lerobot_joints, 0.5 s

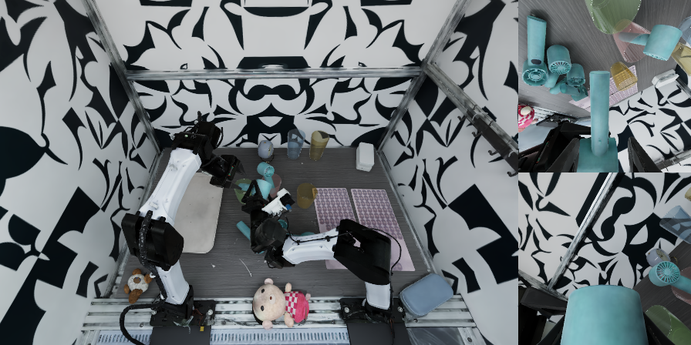R joints 69 113 62 71 66 36, 319 58 257, 99 0 12, 10 -58 -81, 53. L joints -15 102 109 -79 34 -81, 345 121 261, 9 -60 -79, 86 -35 36, 44. Camera -119 66 887, 62 -1 -78, -1 -100 0
{"right_j1.pos": 68.5, "right_j2.pos": 113.3, "right_j3.pos": 62.2, "right_j4.pos": 70.8, "right_j5.pos": 66.0, "right_j6.pos": 35.7, "right_grip.pos": 59, "left_j1.pos": -14.8, "left_j2.pos": 102.3, "left_j3.pos": 109.2, "left_j4.pos": -78.9, "left_j5.pos": 34.0, "left_j6.pos": -81.5, "left_grip.pos": 49}

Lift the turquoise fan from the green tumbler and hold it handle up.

{"right_j1.pos": 68.5, "right_j2.pos": 113.3, "right_j3.pos": 62.2, "right_j4.pos": 70.8, "right_j5.pos": 66.0, "right_j6.pos": 35.7, "right_grip.pos": 44, "left_j1.pos": -20.3, "left_j2.pos": 102.1, "left_j3.pos": 101.3, "left_j4.pos": -68.7, "left_j5.pos": 31.5, "left_j6.pos": -86.2, "left_grip.pos": 49}
